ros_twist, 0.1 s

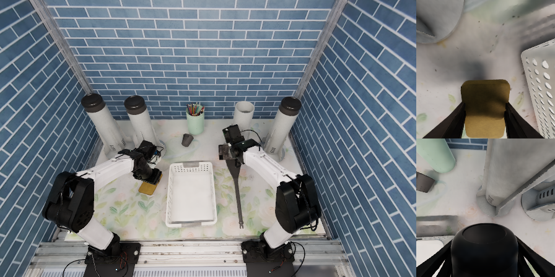R 392 -187 150, 57 -3 -82, 3 -100 5, 86. L 301 197 56, 17 -6 -98, -33 -94 0, 59. Camera -128 -57 881, 64 -2 -77, -1 -100 1

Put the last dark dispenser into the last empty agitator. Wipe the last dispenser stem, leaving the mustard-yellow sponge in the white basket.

right_twist: {linear: {x: -0.005, y: 0.060, z: 0.236}, angular: {x: 0.58, y: -0.69, z: 0.21}}
right_gripper: {position: 0.044}
left_twist: {linear: {x: -0.022, y: -0.085, z: 0.244}, angular: {x: -0.49, y: -0.54, z: -0.38}}
left_gripper: {position: 0.019}
